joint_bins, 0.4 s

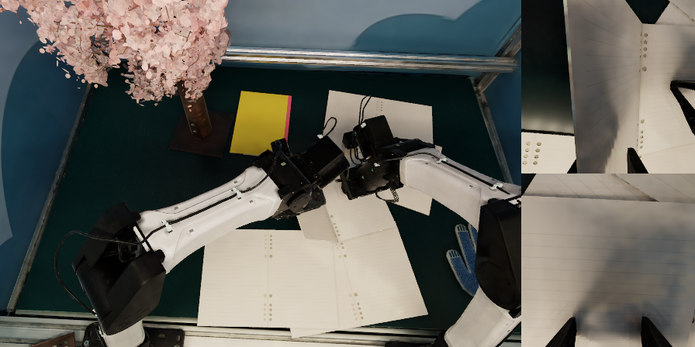R joints 20 111 72 -37 0 0, 378 -166 20, 24 9 -97, 34 -94 0, 52. L joints -50 110 89 -49 -7 -68, 297 -18 107, 32 -17 -93, 27 -93 26, 31. Camera 5 54 781, 46 2 -89, 5 -100 1

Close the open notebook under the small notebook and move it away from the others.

128 128 128 128 128 128 144 112 138 153 114 126 115 32
